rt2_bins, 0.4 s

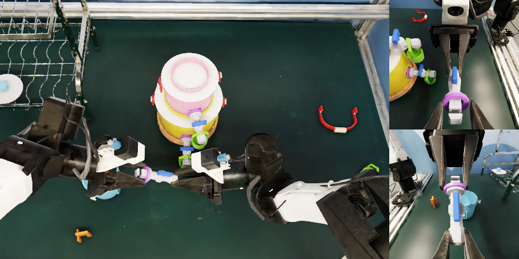R 232 -3 134, 0 99 -14, 100 0 -2, 18. L 231 73 172, -2 -85 -53, -100 1 2, 33. Camera -4 4 866, 43 -6 -90, -3 -100 5

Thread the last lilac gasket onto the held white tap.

0 129 128 128 127 128 126 241 128 133 131 127 128 128 136
